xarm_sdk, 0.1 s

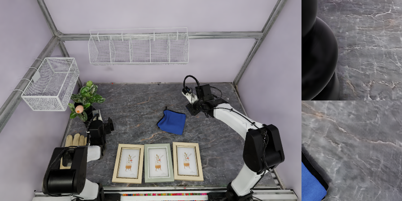R 454 -173 136, 62 14 -77, 54 -79 29, 52. L 382 346 86, 88 24 -40, 25 -97 -5, 91. Camera -108 67 872, 63 -1 -78, -1 -100 0
right.set_servo_cartesian([454.2, -173.3, 135.9, 159.5, -34.4, 45.9])
right.set_gripper_position(483)
left.set_servo_cartesian([382.4, 345.6, 86.4, -172.8, -66.3, 7.6])
left.set_gripper_position(850)

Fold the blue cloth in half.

right.set_servo_cartesian([457.4, -143.5, 128.8, 161.6, -22.9, 53.0])
right.set_gripper_position(392)
